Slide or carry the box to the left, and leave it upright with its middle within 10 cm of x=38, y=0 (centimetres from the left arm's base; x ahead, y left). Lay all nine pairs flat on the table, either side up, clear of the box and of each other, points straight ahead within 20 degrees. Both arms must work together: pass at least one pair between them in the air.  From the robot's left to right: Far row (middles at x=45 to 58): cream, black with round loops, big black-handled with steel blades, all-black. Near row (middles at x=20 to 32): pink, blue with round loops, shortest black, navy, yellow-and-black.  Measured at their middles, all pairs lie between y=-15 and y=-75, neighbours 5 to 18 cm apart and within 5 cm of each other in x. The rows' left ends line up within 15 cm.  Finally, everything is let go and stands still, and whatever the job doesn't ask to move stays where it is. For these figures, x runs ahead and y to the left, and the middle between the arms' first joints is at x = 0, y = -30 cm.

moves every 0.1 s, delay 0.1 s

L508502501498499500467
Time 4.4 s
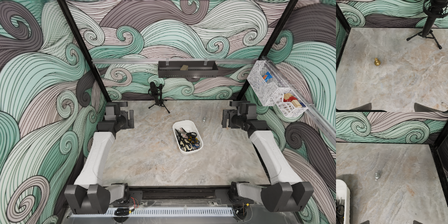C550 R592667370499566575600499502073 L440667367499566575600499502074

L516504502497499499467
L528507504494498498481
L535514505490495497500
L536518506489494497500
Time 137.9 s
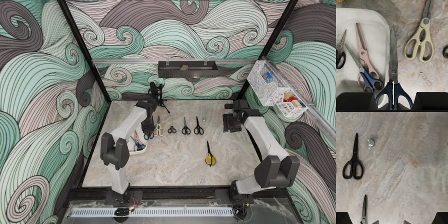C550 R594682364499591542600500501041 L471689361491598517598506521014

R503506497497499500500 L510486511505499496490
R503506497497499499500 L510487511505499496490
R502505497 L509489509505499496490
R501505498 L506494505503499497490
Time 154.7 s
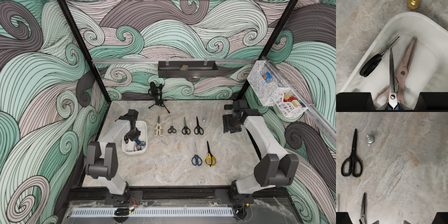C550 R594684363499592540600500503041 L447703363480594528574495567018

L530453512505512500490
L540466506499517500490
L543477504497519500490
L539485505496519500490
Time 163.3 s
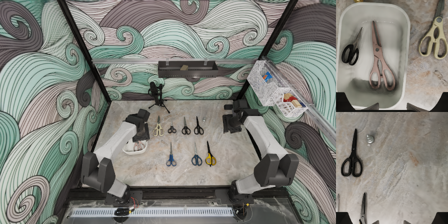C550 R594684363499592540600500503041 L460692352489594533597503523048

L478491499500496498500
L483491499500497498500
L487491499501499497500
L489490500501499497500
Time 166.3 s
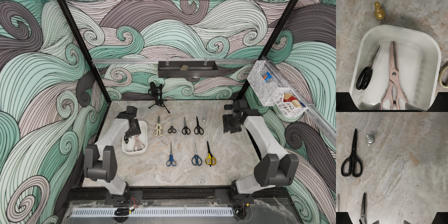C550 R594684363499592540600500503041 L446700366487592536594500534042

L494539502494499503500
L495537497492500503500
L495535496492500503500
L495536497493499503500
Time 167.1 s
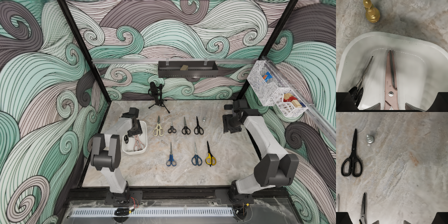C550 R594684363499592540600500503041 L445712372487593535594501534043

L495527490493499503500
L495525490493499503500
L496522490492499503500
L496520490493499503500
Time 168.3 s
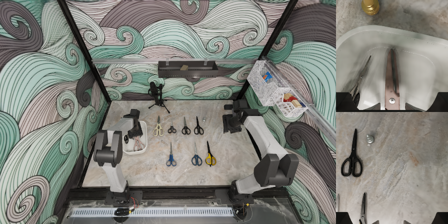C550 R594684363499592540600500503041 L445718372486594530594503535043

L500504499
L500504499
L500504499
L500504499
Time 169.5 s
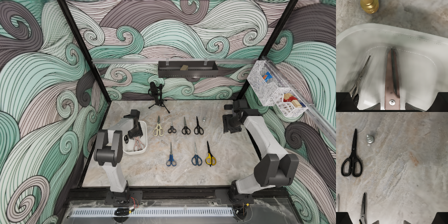C550 R594684363499592540600500503041 L445719372486595529594503535043

L500500500500500500460
L500500500500500500473
L501500500500500500478
L501500500500500500478
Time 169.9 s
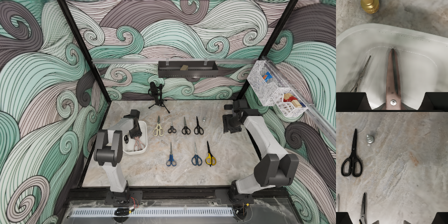C550 R594684363499592540600500503041 L445719372486595529594504535023

L501500500500500500478
L501492502502500500490
L501485504505500500490
L501467509509500499490
L502450513513500499490
L502430519518500498490
L503415528522500498490
L503429527520500498490
L516435520515503498490
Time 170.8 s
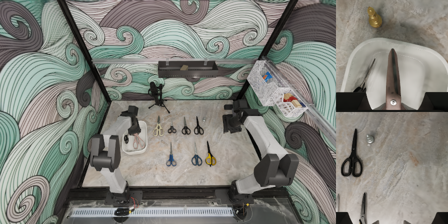C550 R594684363499592540600500503041 L445705375486591538594499535023

L528441509508505498490
L539450504504506497490
L547459503503506495490
L547472498500505495490
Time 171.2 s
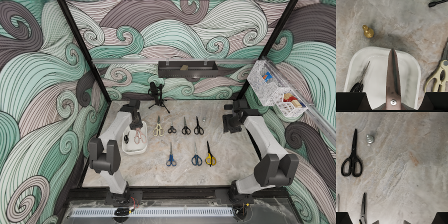C550 R594684363499592540600500503041 L452692375489591541596498529023

L536482499499503495490
L533486495497502496490
L530485491495502496490
L531483490496502496490
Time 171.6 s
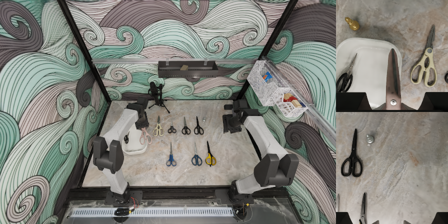C550 R594684363499592540600500503041 L462690371492594534597499525023

L529483494498502496490
L525484495499502496490
L522486497499501496490
L518487499500501496490
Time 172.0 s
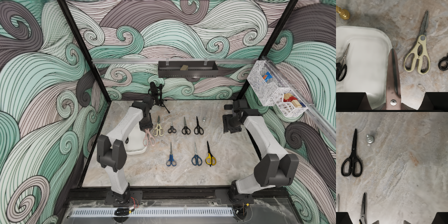C550 R594684363499592540600500503041 L468688367493596528598500522023

L515489499500500497490
L512490497499499498490
L511491496499499498490
L510491496499499499490
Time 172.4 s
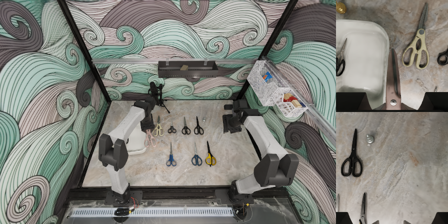C550 R594684363499592540600500503041 L470688365493597523598502522023

L510491496499500499490
L510491499
L509490502502500498490
L508489503502499498490
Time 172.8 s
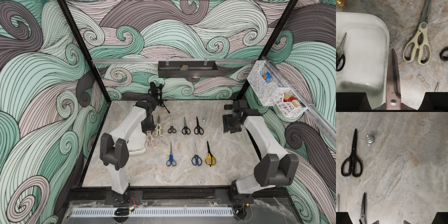C550 R594684363499592540600500503041 L471689363492598519598504521023

L508489504503499498490
L508490505503500497490
L508490504503500497490
L507491503503500498490
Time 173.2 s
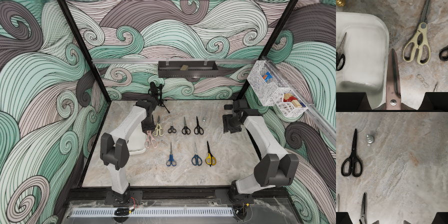C550 R594684363499592540600500503041 L471688363492598520598503522023

L505494501
L503497500
L500498499
L500498500
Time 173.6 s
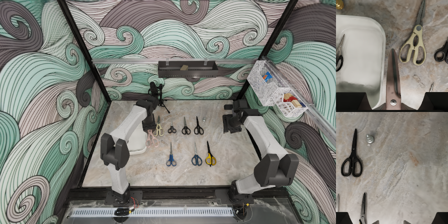C550 R594684363499592540600500503041 L473687364493597521598502522023

L500498500
L500498500
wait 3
L499503489499502501490
L499508478497503502490
L500515465496506503490
L500519459497508504490
L500520457499509504490
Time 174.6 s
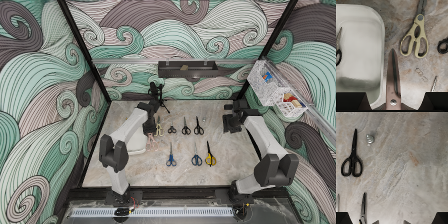C550 R594684363499592540600500503041 L474690357493598518598504518023

L498515468500507504490
L499519472502507503490
L501525475505508503490
L500526473504508504490
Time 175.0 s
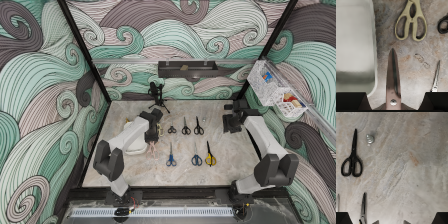C550 R594684363499592540600500503041 L477695347495598520600504509023

L498531478504507504490
L497537485504505504490
L493531488502503504490
L491533491501501504490
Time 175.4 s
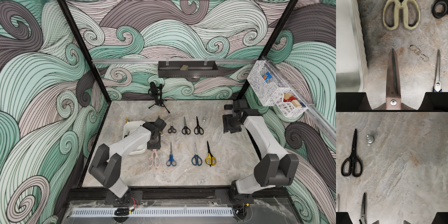C550 R594684363499592540600500503041 L480705342497597524600503501023

L493537499503500503490
L497535505505499501490
L499532507505499501490
L498525505503499502490
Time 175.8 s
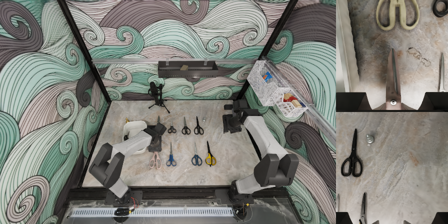C550 R594684363499592540600500503041 L482713344501595532600499501023

L495521500501500503490
L492517495499500504490
L491515494498500505490
L490515493498500505490
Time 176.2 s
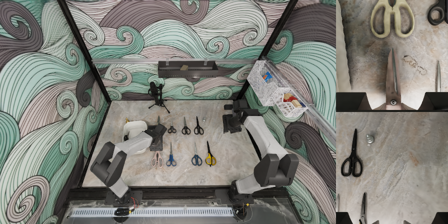C550 R594684363499592540600500503041 L484715347503593535600497501023

L490515493498500505490
L490514493498500505518
L490514493498500505518
L491511494498500504517
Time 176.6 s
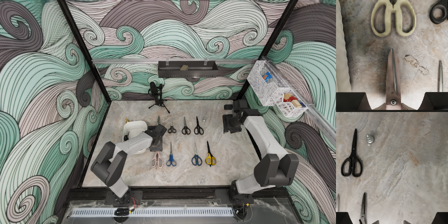C550 R594684363499592540600500503041 L483717346502594535600498501033

L494507496499500503500
L497503498
L499502500
L499501500
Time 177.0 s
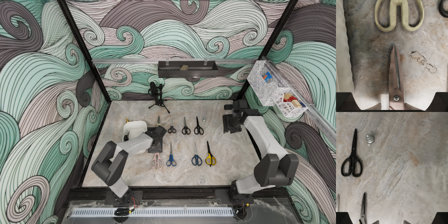C550 R594684363499592540600500503041 L481719345499594534600501501040

hold
L501497501
L502494503501500499500
L506483508504500497500
L509471513506500496500
L507455517507500495500
L506441521509500494500
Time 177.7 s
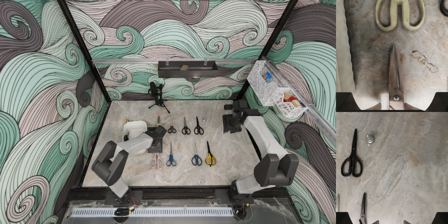C550 R594684363499592540600500503041 L481718345498594533600502501040

L488436521509500494509
L470438517507500496509
L459450513505500497500
L462460511504501497500
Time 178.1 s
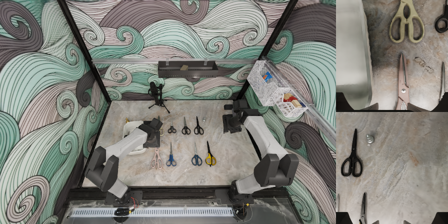C550 R594684363499592540600500503041 L474703348497594535600502503050

L466465509503502497500
L477471508503503497500
L476473508504502496500
L471474507503500496500
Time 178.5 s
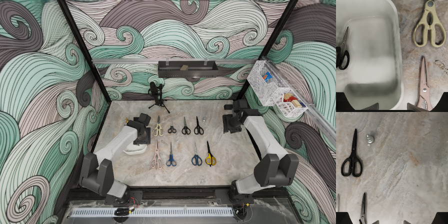C550 R594684363499592540600500503041 L461698349494594533600504505049

L463474506503498496500
L473475507504500496500
L477476507505500496500
L479477507505500496500
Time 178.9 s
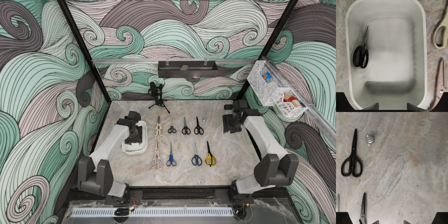C550 R594684363499592540600500503041 L449696349493595530599505509049

L478478508505499496500
L481478508506500497500
L486479508506501497500
L490481506505501497500
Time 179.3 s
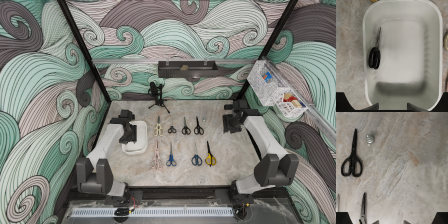C550 R594684363499592540600500503041 L442695350492595529599504512049

L492481506505500497500
L493482507505500497500
L493482507506500497500
L493483507505500497500
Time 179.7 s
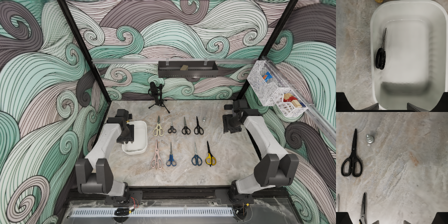C550 R594684363499592540600500503041 L438694350492595529599504512049

L493483506505499497500
L495483507505499497500
L497484507505500497500
L500485506505500497500
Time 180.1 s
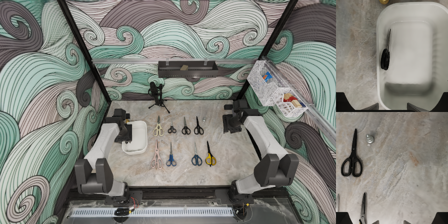C550 R594684363499592540600500503041 L436693350492595529599504513049

L501486506505500497500
L501486506504500497500
L501486506504500497500
L501488505504500498500
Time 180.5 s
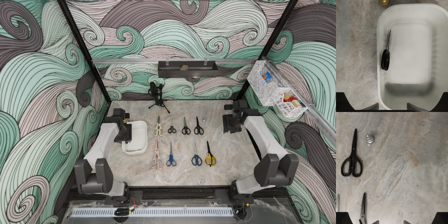C550 R594684363499592540600500503041 L436692350493595530599503513049

L501493502503500498500
L500496500
L500496500
L500497500
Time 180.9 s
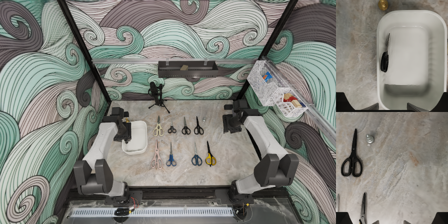C550 R594684363499592540600500503041 L436690351495595532599500513049

L500498500
hold
hold
hold
L495502507500500503460
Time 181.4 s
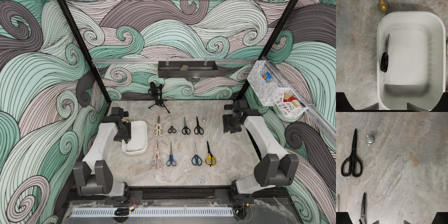C550 R594684363499592540600500503041 L436690351495594533599500513049

L491505513500499505460
L485513523498499507467
L480524530495498509489
L481525524493498508500
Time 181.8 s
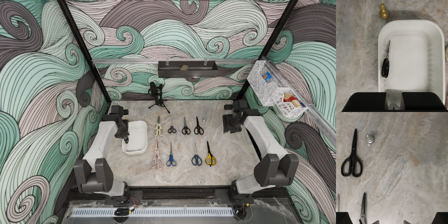C550 R594684363499592540600500503041 L434689356493593535599502513000

L480527523493498509500
L479526528495499509500
L482522525496499508500
L485526514494499506500
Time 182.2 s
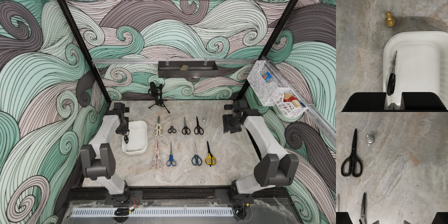C550 R594684363499592540600500503041 L430696365488594531599508514000

L489526509494499505500
L491529505494499504500
L493531500493499503500
L494528496493499503500
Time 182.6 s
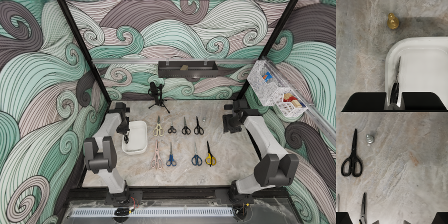C550 R594684363499592540600500503041 L428701369485595529598511513000

L495526493492499502500
L495524491492499502500
L496522491493499502500
L496520492494499502500
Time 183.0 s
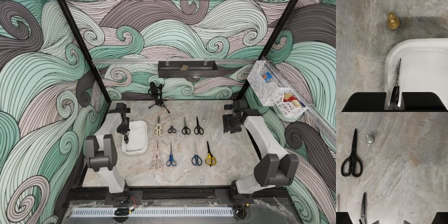C550 R594684363499592540600500503041 L428703369485595528598512513000

L496520492494499502500
L498517493494500501500
L499514494494500500500
L501513495495500500500
L503510496496500500500
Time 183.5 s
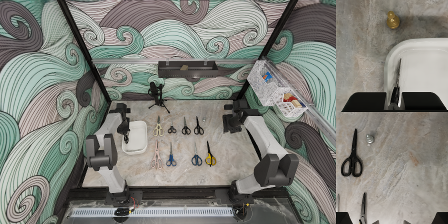C550 R594684363499592540600500503041 L428704369485595527598512513000

L508510497496500500500
L513510498496500500500
L517511498496499500500
L522510500497499500500
L521501505500496499500
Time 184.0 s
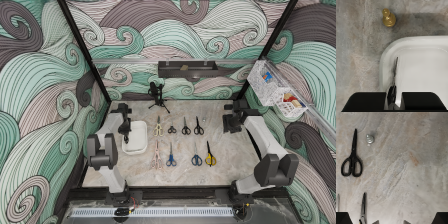C550 R594684363499592540600500503041 L430704369486596526599511512000

L519492509503494497500
L514475511505490493540
L512462511506488490540
L510471502503489491531
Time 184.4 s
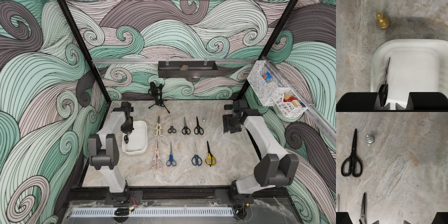C550 R594684363499592540600500503041 L435700370487596526598508517020

L509483494500492492510
L506493487496494494500
L505495488497495495500
L505494492498496496500
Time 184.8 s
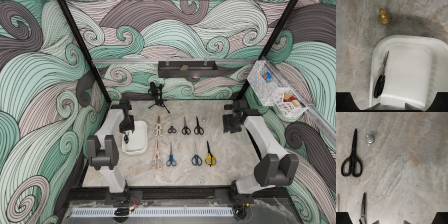C550 R594684363499592540600500503041 L437696368491597522597503523041

L504494493499497497500
L503493495499497497500
L503496497501497498500
L503499499502497498500
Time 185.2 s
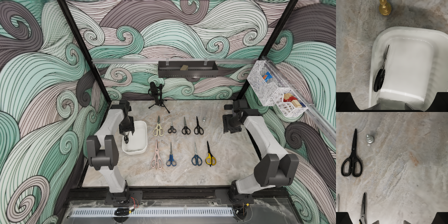C550 R594684363499592540600500503041 L437696365493598518597503525041

L503501500502498498500
L503501499
L503501497
L502501497
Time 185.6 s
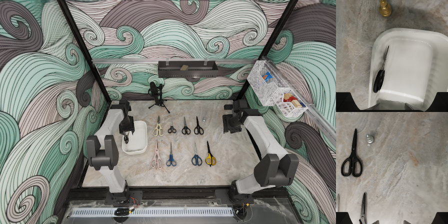C550 R594684363499592540600500503041 L437696365493598519597502525041

L502501497
L502501497
L502500497
L502499498
hold
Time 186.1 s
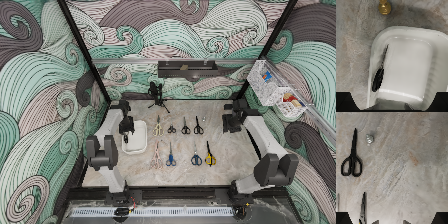C550 R594684363499592540600500503041 L438697365494598519597501526041

hold
hold
hold
L493502501501502503460
